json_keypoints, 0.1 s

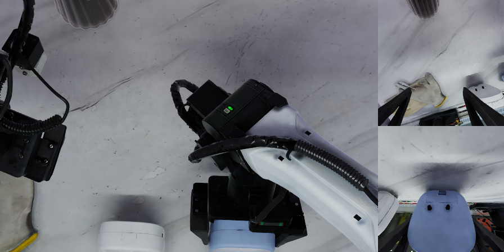R 133 -71 63, -59 1 -81, 0 -100 -1, 91. L 257 214 151, 25 -9 -97, -34 -94 0, 94. Camera 154 0 753, 19 1 -98, 4 -100 0
{"right": {"points": [203.7, -72.7, 159.9, 133.4, -15.8, 63.5, 133.3, -126.7, 61.9]}, "left": {"points": [228.0, 223.9, 266.7, 238.0, 160.1, 150.7, 276.9, 267.0, 151.0]}}

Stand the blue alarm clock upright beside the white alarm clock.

{"right": {"points": [202.9, -73.2, 164.7, 134.0, -13.0, 68.2, 133.8, -127.7, 64.9]}, "left": {"points": [228.3, 223.8, 266.8, 238.1, 159.6, 150.7, 277.1, 267.4, 151.0]}}
